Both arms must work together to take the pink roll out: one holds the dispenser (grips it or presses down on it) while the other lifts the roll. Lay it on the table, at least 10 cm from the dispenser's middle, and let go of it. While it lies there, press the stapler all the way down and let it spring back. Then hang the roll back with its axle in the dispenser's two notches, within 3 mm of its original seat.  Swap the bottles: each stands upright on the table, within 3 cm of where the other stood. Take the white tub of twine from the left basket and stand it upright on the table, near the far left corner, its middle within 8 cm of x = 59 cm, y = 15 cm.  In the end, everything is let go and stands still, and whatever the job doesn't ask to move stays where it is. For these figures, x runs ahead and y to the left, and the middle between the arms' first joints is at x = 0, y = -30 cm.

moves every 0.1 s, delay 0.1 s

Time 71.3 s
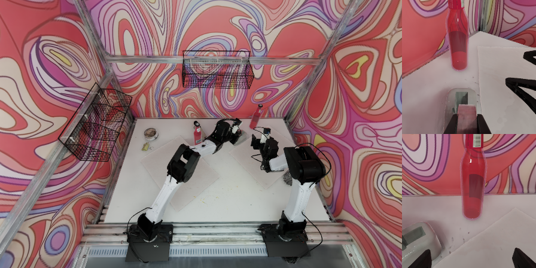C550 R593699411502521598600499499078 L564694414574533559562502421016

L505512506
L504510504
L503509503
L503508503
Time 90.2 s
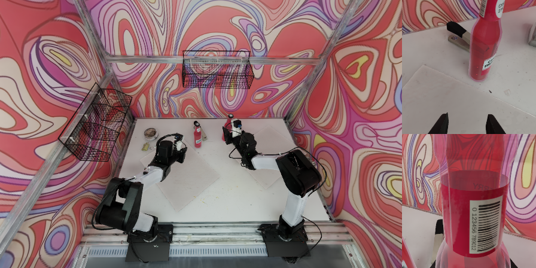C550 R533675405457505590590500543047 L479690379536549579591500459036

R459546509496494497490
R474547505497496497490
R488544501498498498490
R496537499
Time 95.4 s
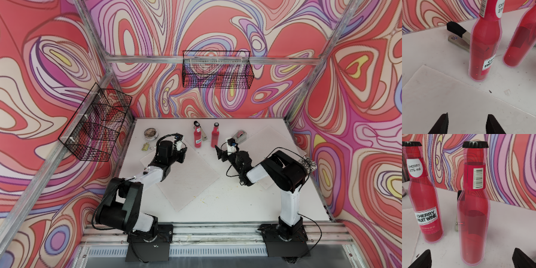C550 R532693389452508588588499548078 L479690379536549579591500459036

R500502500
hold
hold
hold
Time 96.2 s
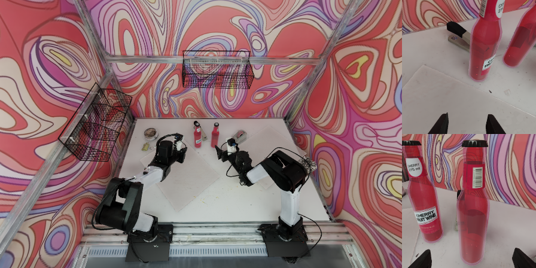C550 R532693389452508588588499548078 L479690379536549579591500459036

hold
hold
hold
hold
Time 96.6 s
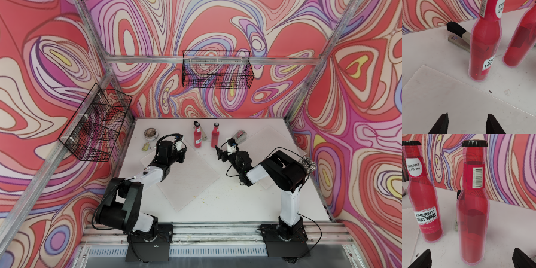C550 R532693389452508588588499548078 L479690379536549579591500459036

done
